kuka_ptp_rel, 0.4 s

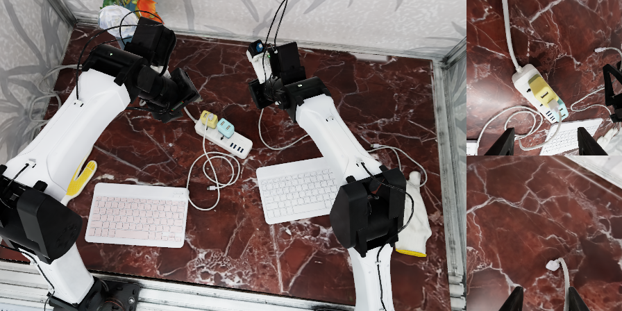R joints 24 143 124 -34 -7 -9, 559 -20 68, 49 37 -79, 59 -81 -1, 39. L joints -15 118 108 -62 16 -53, 444 141 150, 22 -34 -91, 53 -74 41, 53. Camera 141 2 777, 29 3 -96, 12 -99 0

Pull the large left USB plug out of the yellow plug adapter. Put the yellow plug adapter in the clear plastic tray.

R: PTP_REL {A1 0.44, A2 -13.46, A3 -23.16, A4 14.96, A5 -7.36, A6 -3.89}
R: GRIP(40.1)
L: PTP_REL {A1 0.65, A2 4.21, A3 5.88, A4 -5.63, A5 1.92, A6 -8.51}
L: GRIP(54.2)
